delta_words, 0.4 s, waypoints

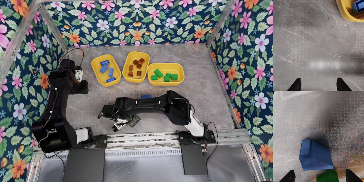R -36 839 283, 18 96 23, -66 -6 75, 70. L -315 732 401, -1 96 26, 100 0 4, 50. Camera 896, -1 88 48, 100 1 0

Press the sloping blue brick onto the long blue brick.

R right 3 down 30 tipnear 1 ccw 1 tipright 4 L open 1
